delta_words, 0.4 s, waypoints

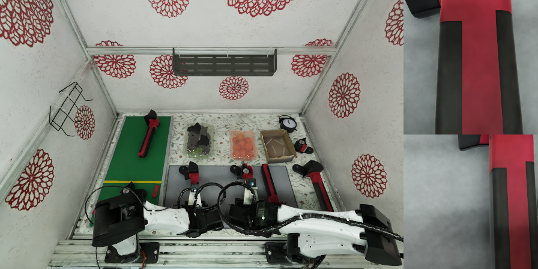R 169 779 293, 4 73 68, 100 -1 -6, 58. L -36 855 321, -3 65 76, 100 2 2, 36. Camera 892, -1 77 63, 100 1 0

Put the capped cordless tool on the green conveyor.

R right 38 up 1 near 16 tipaway 10 ccw 1 tipleft 2 close 1 L left 28 up 76 away 27 tipnear 4 ccw 2 tipleft 1 close 36
